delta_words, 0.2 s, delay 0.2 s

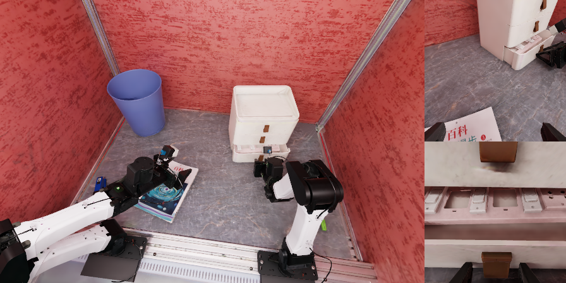R 255 786 513, -3 46 89, 100 -1 4, 41. L -107 636 392, 61 38 69, 76 -5 -65, 87. Camera 821, 2 78 62, 100 -2 0

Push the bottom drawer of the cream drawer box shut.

R left 1 up 11 away 42 tipaway 6 tipleft 1 close 1 L right 0 tipaway 0 open 1
